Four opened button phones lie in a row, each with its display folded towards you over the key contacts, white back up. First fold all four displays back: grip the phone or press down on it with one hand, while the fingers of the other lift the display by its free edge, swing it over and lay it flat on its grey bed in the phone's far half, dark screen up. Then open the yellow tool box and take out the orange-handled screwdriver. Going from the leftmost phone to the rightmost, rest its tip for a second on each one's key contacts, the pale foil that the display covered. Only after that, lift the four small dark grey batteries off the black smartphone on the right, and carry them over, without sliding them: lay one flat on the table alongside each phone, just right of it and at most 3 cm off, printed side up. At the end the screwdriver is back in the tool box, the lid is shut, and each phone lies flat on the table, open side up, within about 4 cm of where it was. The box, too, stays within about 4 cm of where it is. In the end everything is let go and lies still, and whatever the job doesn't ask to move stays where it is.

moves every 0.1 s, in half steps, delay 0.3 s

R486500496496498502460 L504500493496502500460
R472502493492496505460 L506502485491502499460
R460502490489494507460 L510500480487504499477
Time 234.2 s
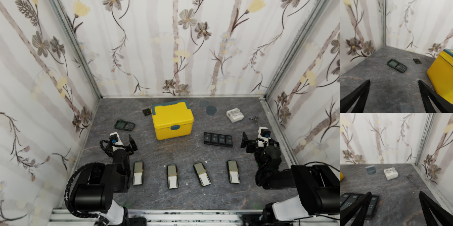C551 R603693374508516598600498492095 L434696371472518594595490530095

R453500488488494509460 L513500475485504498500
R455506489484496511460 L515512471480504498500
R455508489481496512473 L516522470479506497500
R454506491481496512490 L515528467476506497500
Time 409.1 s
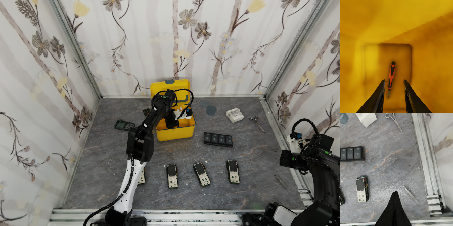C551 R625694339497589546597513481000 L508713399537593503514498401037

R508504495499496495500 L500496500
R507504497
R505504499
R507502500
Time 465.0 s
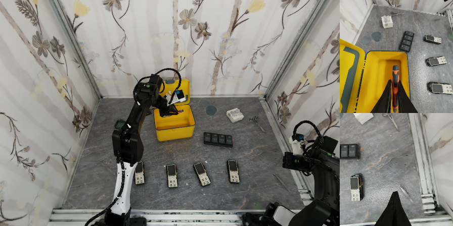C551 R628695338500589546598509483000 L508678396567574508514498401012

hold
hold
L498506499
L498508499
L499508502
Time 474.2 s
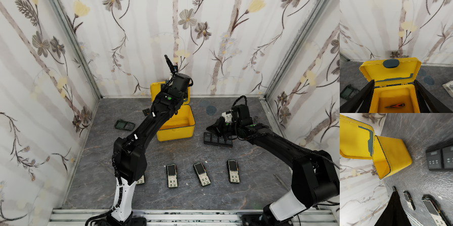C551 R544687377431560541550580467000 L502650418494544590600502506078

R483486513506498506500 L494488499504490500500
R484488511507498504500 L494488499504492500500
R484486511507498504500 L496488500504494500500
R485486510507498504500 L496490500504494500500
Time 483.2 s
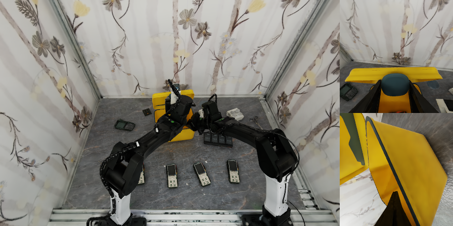C551 R518698391432563539551578463000 L503659406489526596599501511050

R534402490527492521500 L497526482503492502500
R531406488527490521500 L496532479503492502500
R531414483527488521500 L495540476503492502500
R533418484525490520500 L494542475503492502500
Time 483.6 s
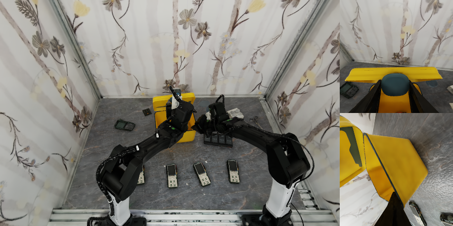C551 R528696385436567538553574459000 L504660402489522597599501511050

R541418482525492520500 L493556468503492502500
R536400487531490523500 L495568462503492502500
R513388498537486524500 L494562471501492503500
R504382509538486525500 L497570470501494503500
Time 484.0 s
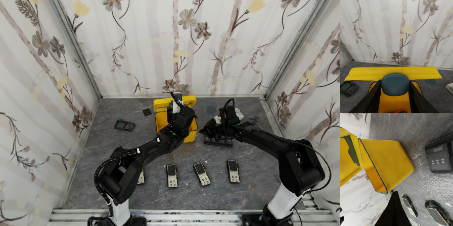C551 R538697378437569536553572456000 L505662398489519598599500511050

R495386513539486524500 L499580467502494504500
R489398514535486523500 L501598463502494504500
R482398519535488523500 L503602464504494505500
R475398530538488523500 L501602475504494505500
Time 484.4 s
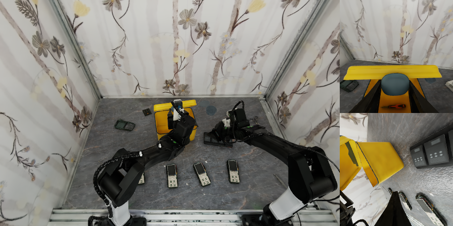C551 R546696374437569536553572455000 L505667392489515598599500512051

R473398530538488523500 L501606479504494505500
R473398530538488523500 L498582487502494504500
R473398530538488523500 L496572491504494505500
R474404531536490522500 L497564493504496505500
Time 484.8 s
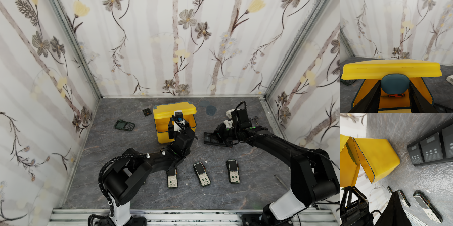C551 R548696372437569535553572455000 L506678386488512599599500512051

R476422532531492518500 L497560493502496504500
R482442531527496514500 L497562493
R488460528520498510500 L497558493
R492474521513500505500 L496554495
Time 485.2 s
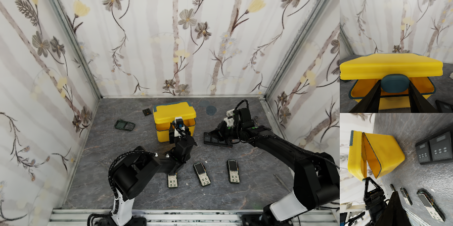C551 R546690372432563537551577462000 L506685385487510599599500513051

R496484514510500503500 L496552495
R498492511 L494552494
R500500504 L494552494
R502504501 L494554494495496504500
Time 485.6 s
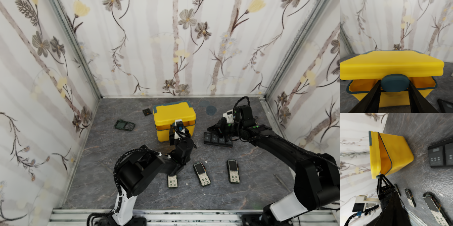C551 R544684375428556540547582469000 L506688385487509599599500513051

R503506499 L496554495495496504500
R503506499 L496556495495496504500
R501506498 L496552495495498504500
R501506498 L494548494495498504500
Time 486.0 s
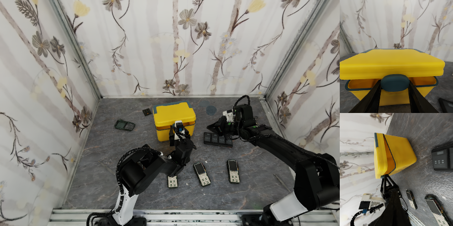C551 R544683376428555542547584472000 L506690385487509599599500513051

R501506498 L494542494495498504500
R501506498 L494540494495498504500
R501506498 L496540495
R501506498 L494540494495498504500
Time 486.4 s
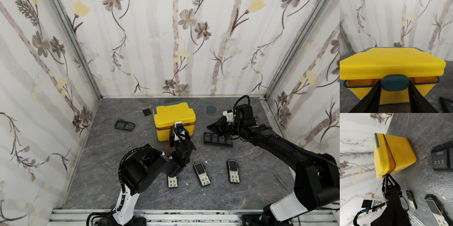C551 R544683376428555542547584472000 L506692385487509599599500513050

R501506498 L496536495
R501506498 L496526495
R501506498 L498516496
R501506498 L498510496
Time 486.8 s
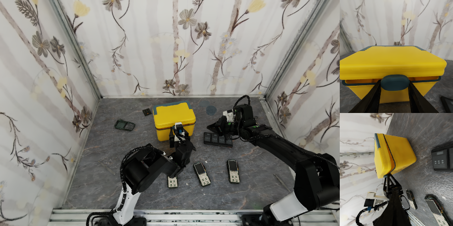C551 R544683376428555542547584472000 L506695385487509599599500513051

R501506498 L497506498
R501504498
R501504498
R500504500
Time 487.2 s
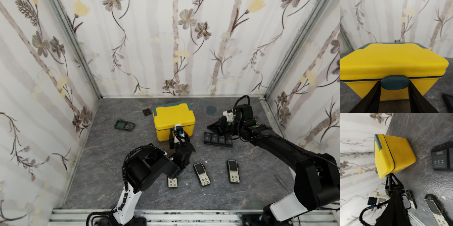C551 R544683376428555542547584471000 L506697385487510599599501513051

hold
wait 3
R500502500498502499490 L500500500500498500520
L500498500500498500520
L502498501502500501512
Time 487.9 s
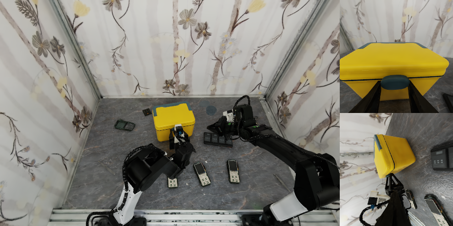C551 R544683376428555542547583471000 L506697384486510599599501514050

L506494501
L506494501
L508494502
R501502503504494498540 L510492480
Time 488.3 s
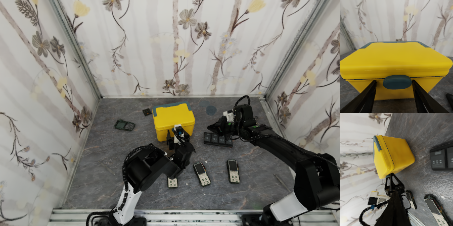C551 R544683376428556542547583470000 L505698384484511598599503515070

R502504504508488495540 L513492459
R502510508517478491540 L503490432
R502510513523468488529 L490480419
R500502512522472490521 L482464440505496491500
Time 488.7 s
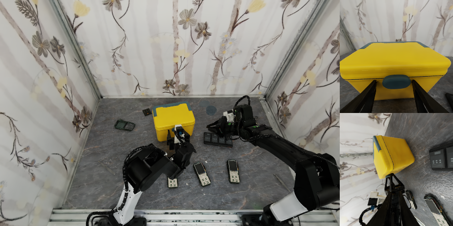C551 R544684376429556542548583470027 L506698383485511598599503515070

R498500511528466489508 L469452458504492486500
R498502508531460488500 L454458468499492483500
R499506509533454484500 L431470468491490488500
R501510510534452483500 L418480470487492490500
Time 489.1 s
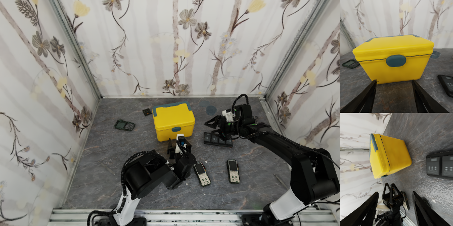C551 R546687378428558539555581480067 L506700372488512598599508511070

R500510504535450484500 L410486474485492491500
R498510503535448484500 L401494478482492494500
R497504498528460489500 L432500485485496494500
R497506498526460488500 L438504484484498495500
